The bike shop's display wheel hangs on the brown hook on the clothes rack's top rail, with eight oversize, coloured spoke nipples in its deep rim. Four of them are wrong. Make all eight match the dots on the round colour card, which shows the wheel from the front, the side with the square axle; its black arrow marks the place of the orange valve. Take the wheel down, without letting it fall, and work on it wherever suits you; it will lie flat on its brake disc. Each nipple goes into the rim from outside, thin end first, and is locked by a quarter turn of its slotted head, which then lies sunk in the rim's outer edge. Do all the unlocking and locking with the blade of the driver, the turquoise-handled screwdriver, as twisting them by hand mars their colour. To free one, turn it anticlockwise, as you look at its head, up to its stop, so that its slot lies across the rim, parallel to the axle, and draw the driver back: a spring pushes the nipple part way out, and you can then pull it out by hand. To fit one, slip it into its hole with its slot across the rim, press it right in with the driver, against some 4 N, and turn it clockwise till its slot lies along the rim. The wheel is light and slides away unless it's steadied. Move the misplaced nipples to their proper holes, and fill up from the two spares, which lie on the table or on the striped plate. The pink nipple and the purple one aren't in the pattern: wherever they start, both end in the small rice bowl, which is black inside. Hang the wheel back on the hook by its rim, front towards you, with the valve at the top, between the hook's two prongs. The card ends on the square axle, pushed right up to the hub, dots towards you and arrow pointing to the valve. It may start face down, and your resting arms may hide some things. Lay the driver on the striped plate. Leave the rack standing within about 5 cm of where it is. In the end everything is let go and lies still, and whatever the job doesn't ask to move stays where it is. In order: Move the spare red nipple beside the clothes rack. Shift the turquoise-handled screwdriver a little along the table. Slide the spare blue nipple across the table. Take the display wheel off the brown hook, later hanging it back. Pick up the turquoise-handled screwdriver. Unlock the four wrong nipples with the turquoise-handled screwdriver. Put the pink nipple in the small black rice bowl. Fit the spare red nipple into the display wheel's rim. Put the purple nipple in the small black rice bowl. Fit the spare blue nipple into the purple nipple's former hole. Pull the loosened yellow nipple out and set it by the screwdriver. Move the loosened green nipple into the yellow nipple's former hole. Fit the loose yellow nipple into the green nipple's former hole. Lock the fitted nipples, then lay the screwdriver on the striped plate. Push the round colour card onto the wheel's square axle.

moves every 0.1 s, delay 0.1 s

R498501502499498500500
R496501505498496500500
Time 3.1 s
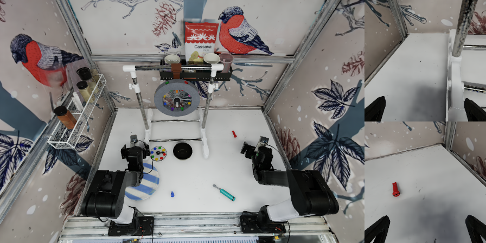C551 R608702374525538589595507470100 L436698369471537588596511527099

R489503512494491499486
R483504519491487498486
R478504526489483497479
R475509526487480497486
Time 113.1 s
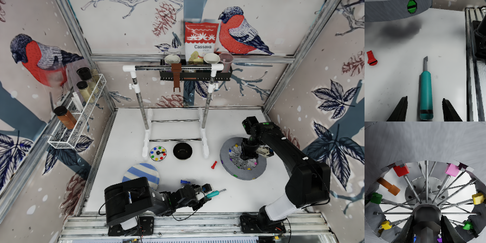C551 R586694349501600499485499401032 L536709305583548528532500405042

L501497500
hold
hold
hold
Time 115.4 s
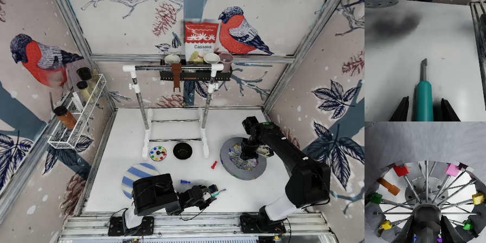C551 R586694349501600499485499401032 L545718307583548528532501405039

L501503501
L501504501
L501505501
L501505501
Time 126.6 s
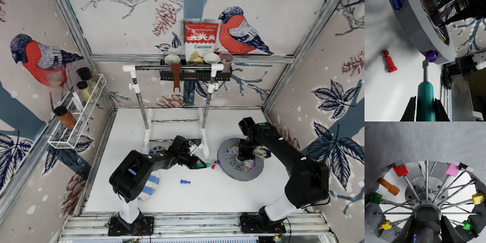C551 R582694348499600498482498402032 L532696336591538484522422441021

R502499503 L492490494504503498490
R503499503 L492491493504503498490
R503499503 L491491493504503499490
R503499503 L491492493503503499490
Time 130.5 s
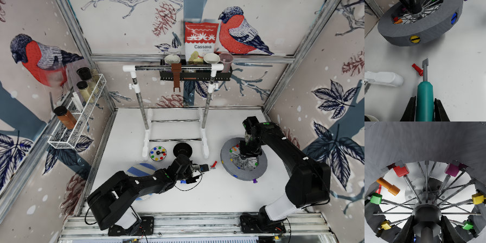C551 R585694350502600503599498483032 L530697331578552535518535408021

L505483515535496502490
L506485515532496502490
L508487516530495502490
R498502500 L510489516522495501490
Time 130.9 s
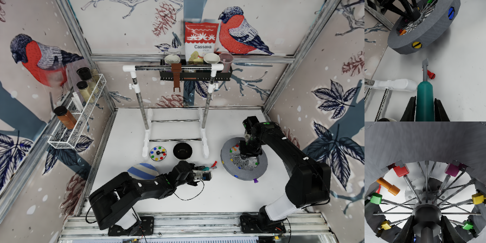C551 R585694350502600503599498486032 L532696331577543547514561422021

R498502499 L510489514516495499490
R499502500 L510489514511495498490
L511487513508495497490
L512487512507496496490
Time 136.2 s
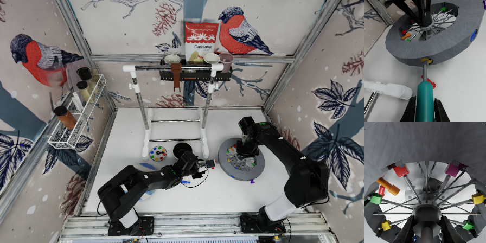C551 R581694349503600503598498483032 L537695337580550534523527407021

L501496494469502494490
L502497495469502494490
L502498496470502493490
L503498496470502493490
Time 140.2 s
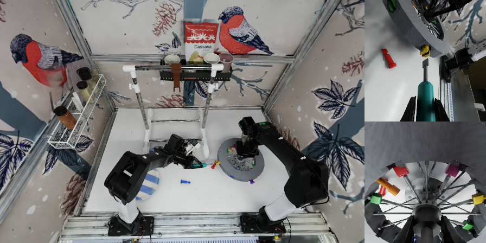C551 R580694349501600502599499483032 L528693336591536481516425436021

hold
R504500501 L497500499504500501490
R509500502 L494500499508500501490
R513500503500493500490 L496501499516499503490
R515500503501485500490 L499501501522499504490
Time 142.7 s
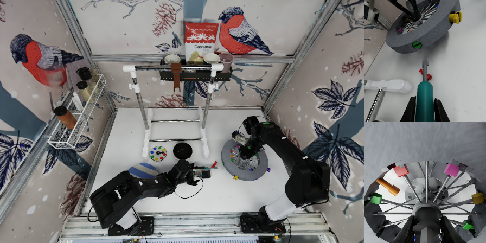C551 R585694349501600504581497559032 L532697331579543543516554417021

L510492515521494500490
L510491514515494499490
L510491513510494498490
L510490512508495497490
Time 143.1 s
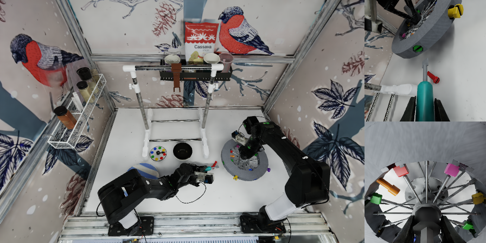C551 R585694349501600504581497559032 L534697332578539549514566426021

L513489512506495497490
L514489512505495496490
L513489511504496496490
L509491510504496497490
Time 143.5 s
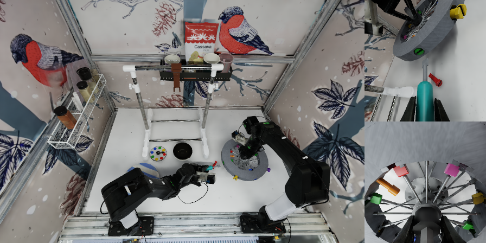C551 R585694349501600504581497559032 L537697333578538551514568428021

L506492509503496497490
L506492509503496497490
L506492509503496497490
L506492509503496497490
L505493507503496497490
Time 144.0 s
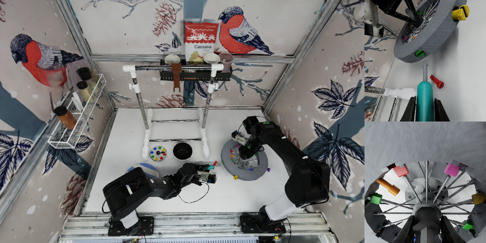C551 R584694349501600504581497559032 L537696334577537552516568429021

L502495504502497498490
L501497502
L500498501
hold
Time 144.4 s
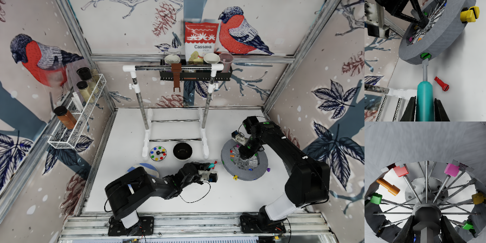C551 R584694349501600504581497559032 L538695336576534555518570431021

hold
hold
hold
L500502500
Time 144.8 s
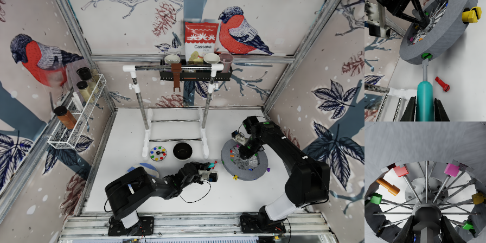C551 R584694349501600504581497559032 L538695336576534555519570431021

L500503500
L500503500
L500503500
hold
hold
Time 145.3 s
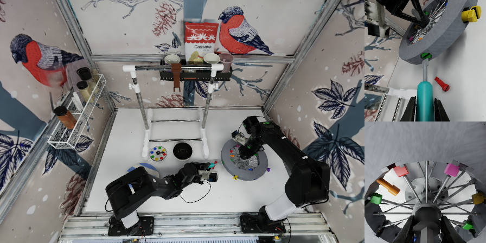C551 R584694349501600504581497559032 L538695336576534555519570431021

hold
R497500500
R494500499 L499502500
R495500499
R492500499
R491500498
R490500498
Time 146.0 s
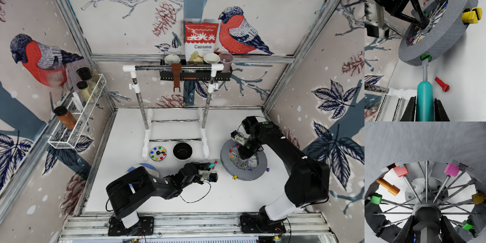C551 R583694349501600504580497559032 L538695336576534555519570431021

R491500498
R494500498
R496500499
R498500499
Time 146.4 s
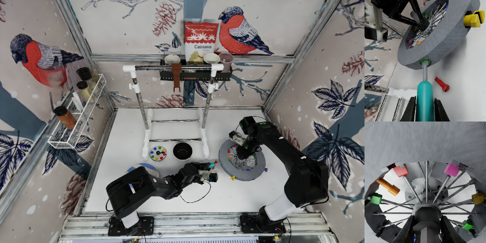C551 R581694349501600504580497559032 L538695336576534555519570431021

R498500499
R498500499
R498500499
R498500499
R498500499
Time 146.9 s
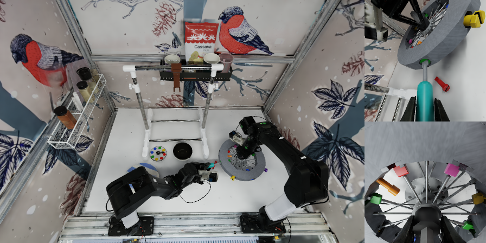C551 R581694349501600504581497559032 L538695336576534555519570431021

hold
hold
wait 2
L501500499492501498490
L500499500484501496490
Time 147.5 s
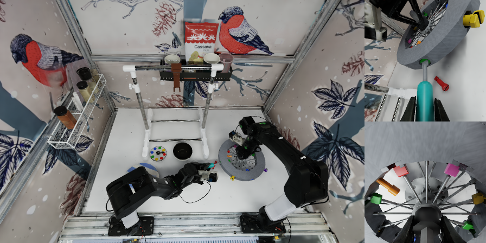C551 R581694349501600504581497559032 L538696336576535555519569430021

L501499498477502494490
L501498498472502494490
L501497497470502494490
L501497497470502494490
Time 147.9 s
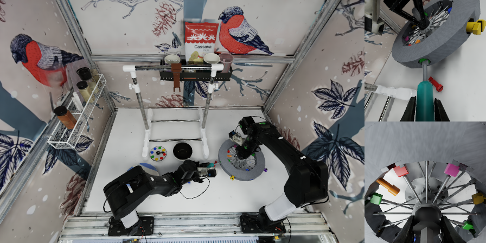C551 R581694349501600505581496558032 L538696336579541546522551417021

L501497496469502494490
L501497496469502494490
L501497496469502494490
L501496495469502494490
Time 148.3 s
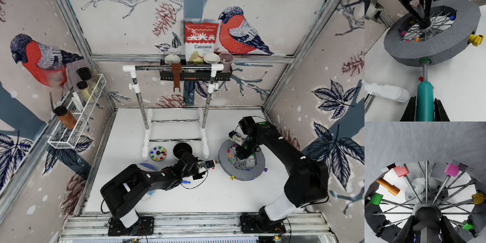C551 R581694349501600505581496558032 L538696337582547534525525406021

L501496495469502494490
L501497495469502493490
L502497495469502493490
L502498495469503493490
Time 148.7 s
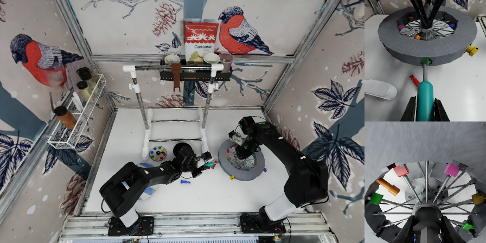C551 R580694349500600504581497559032 L537695337585549520525496403021

L503496496470503493490
L502496496470503493490
L502496496470502494490
L502496496469502494490
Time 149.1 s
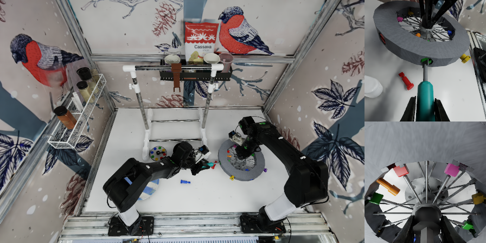C551 R580694349501600504581497559032 L537695337588546506523468408021

L502496497469502494490
L502496497469502493490
L501495498470502493490
L501495498470502493490
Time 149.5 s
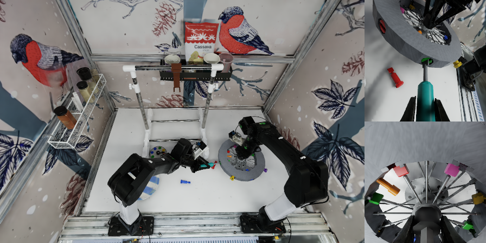C551 R580694348501600504581497559032 L537696337591540493520442421021

L502493499471502493490
L502493499471502493490
L500493499479502495490
L498493499488502497490
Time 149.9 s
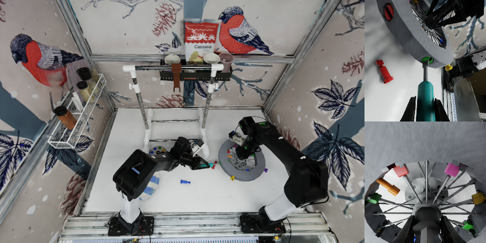C551 R581694348501600504581497559032 L537696337593531483515421440021

L493494498496501499490
L489494498501501499490
L489495497
L487494497503501500490
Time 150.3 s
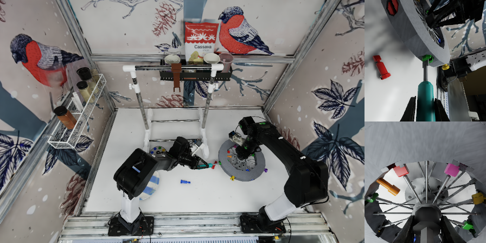C551 R580694348501600503581497559032 L535696336594530482515419443021

L488492497504501500490
L487492496504501500490
L488493496504501500490
L491494495503501500490
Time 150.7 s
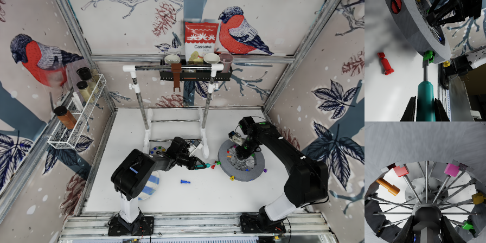C551 R580694348500600503581498559032 L532696336593531483515421441021

R502500501 L490494495503501500490
R503500501 L489494495503501500490
R503500501 L490494496
R502500501 L493494496
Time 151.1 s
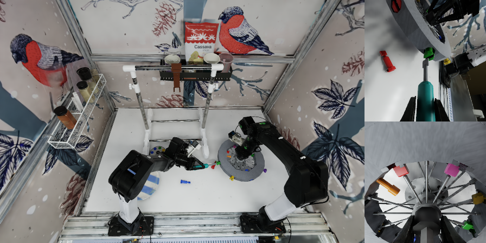C551 R580694348499600503581499559032 L530696336593532484516423439021

R502500501 L495494496
R502500501 L495495496
R502500501 L496494496
L496494496
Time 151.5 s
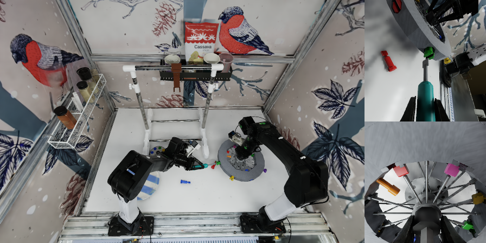C551 R580694348500600503581498559032 L530696336593532484516423438021

L497494496
L498497497
L499499497
L499501498
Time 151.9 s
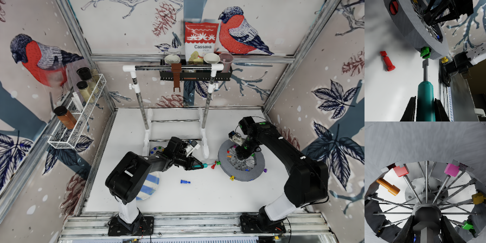C551 R580694348500600503581498559032 L529694335593532484515424437021

hold
hold
hold
hold
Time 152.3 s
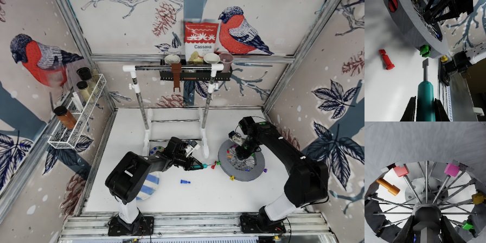C551 R580694348500600503581498559032 L529694335593532483515423438021

R504500501 L497500500504500501490
R508500502 L494500500508500502490
R512500503500493500490 L495501501516500503490
R514500503500485500490 L498501503522500504490
R511500502500480500490 L501504505526499505490
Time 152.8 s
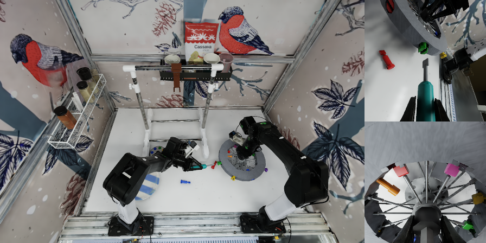C551 R582694349500600504578498562032 L527693334593534485514430430021

R506500501500477500490 L503505506528498506490
R503500501500467499490 L504506507529498507490
R502500501500457499490 L505505508530498507490
R501500500500448499490 L505503510531498506490
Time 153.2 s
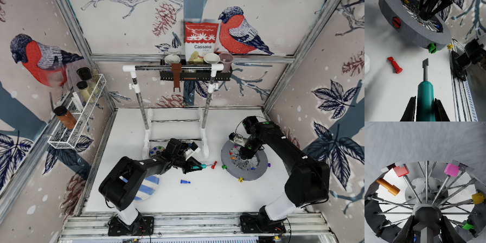C551 R584694349500600504558497581032 L528694334591541494516451415021

R501500500500444499490 L504503511532498506490
R501500501500442499490 L505501512533498505490
R501500500500441499490 L505499513533497505490
R501500500500440499490 L506498514533497504490
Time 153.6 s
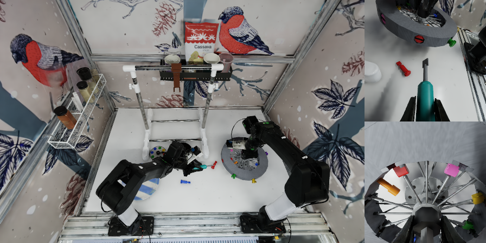C551 R585694348499600504509496600032 L528696334589546504517476404021

R501500500500440499490 L506496514534497504490
R500500499500450499490 L506495515534497504490
R500500499500460499490 L505494515534497504490
R500500498499474499490 L505493516534497503490
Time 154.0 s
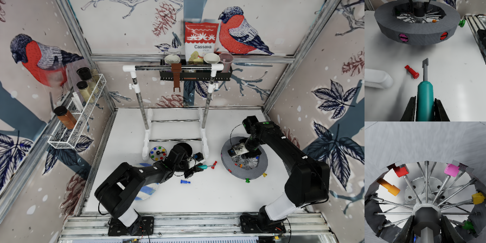C551 R585694349498600504460495592032 L529697335586548516516504401021

R500500498499484500490 L505492516534497503490
R500500497499492500490 L506491515534497503490
R500500497499495500490 L506490515534496502490
R500500497 L506490515534496502490
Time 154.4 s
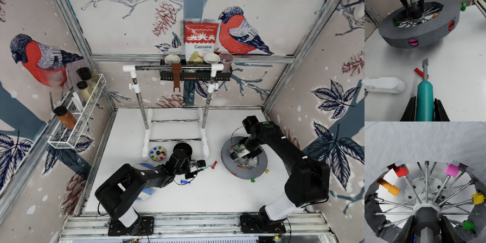C551 R585694349497600504450495586032 L530698336585545528514533407021

R500500497 L505491516534496502490
R500500497 L507492516531496502490
R500500497 L508495515529496502490
R500500497 L510495513521496501490
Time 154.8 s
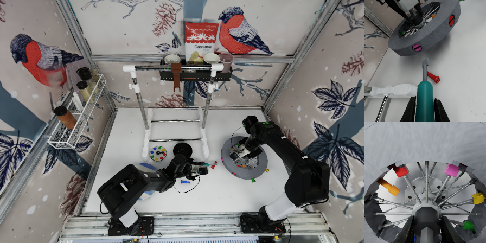C551 R585694349497600504448495585032 L532697337584538539511558419021

R500500497 L511494512515496500490
R500500498 L511493512510495499490
R500500498 L512493511507496499490
R500500498 L513493512506496498490
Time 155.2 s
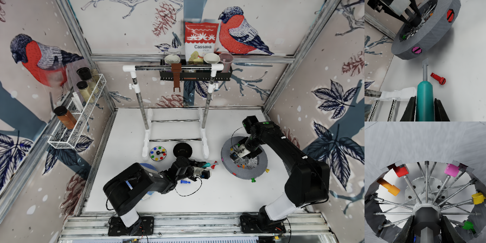C551 R585694349497600504448496585032 L534698338583536543509566426021

L514492511504496498490
L512494510503496498490
L509495509503496498490
L506497509502496498490
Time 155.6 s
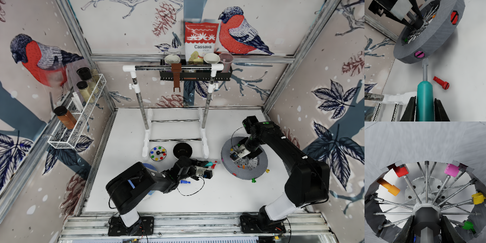C551 R585694348497600503448496585032 L536696339583535544510568427021

L505498508502496498490
L505496508502496498490
L505495508502496498490
L504495507502497498490
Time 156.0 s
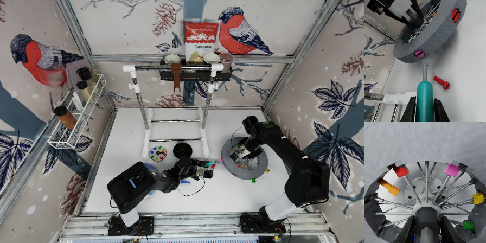C551 R585694348497600503448496585032 L537697339582535545511568428021

L503496505501498498490
L501498502
hold
hold
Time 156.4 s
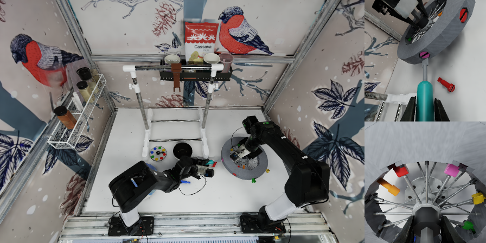C551 R585694348497600503448496585032 L537696341582533547513569429021

hold
hold
R497500499
R494500499500501500490
R493500499
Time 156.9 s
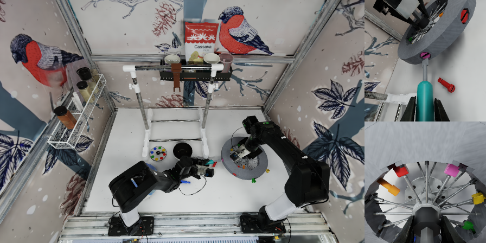C551 R585694348497600503448496585032 L537696341582533547514569429021

R492500499
R492500498
R492500498
R492500498
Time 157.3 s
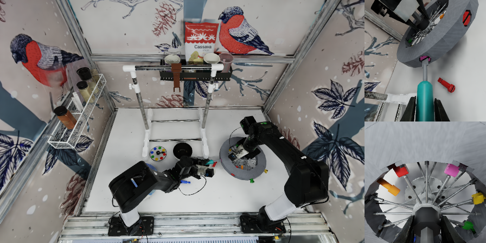C551 R582694348497600503447496585032 L537696341582533547514569429021

R495500499
R497500499
R497500500
R497500500
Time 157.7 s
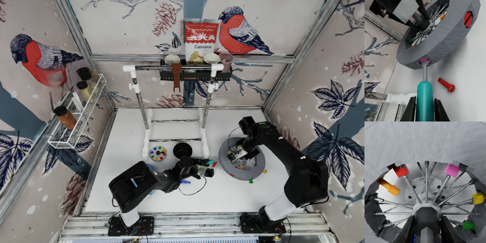C551 R582694347498600503448497586032 L537696341582533547514569429021

R497500500
R497500500
R497500500
R497500500
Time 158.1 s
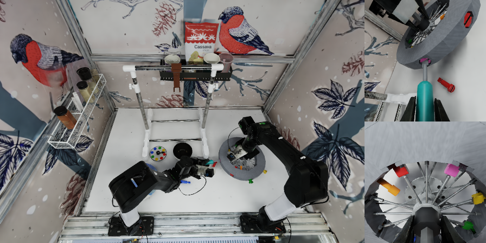C551 R582694347498600503449497586032 L537696341582533547513569429021

R497500500
R498500501
R498500501
R498500501
R498500501
R498500501 L500499500492500499490
R498500501 L500499500484501498490
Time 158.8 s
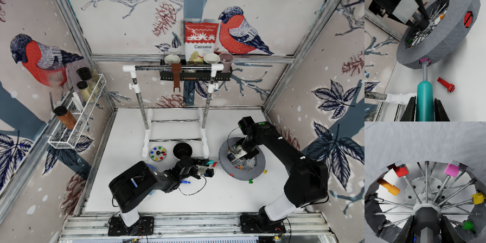C551 R582694347499600503449497586032 L537696341582534547514568428021

R498500501 L500498500477501497490
R498500501 L501498497473502496490
R498500500 L501498497471502496490
R498500500 L501498496470502496490
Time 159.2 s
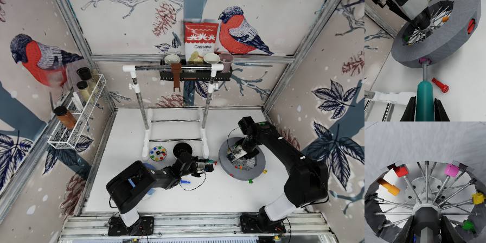C551 R582694347499600503449497586032 L537696341583540538515550415021

L501498496470502496490
L500498495470502496490
L500497495470502496490
L500497495469502496490
